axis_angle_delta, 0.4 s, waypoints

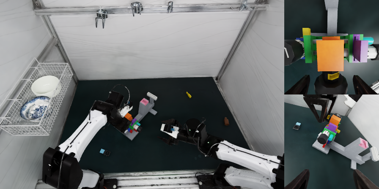R 220 -30 169, 46 80 -37, 87 -33 37, 75. L 271 181 158, 25 -18 -95, -64 -77 -2, 76. Camera -129 82 875, 64 -2 -77, -4 -100 -1

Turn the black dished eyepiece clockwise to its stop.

right position: 0.0 0.0 0.1; rotation: -0.06 0.83 -0.55 0.5; gripper: 7.5
left rotation: 0.13 0.94 0.31 0.4; gripper: 3.4
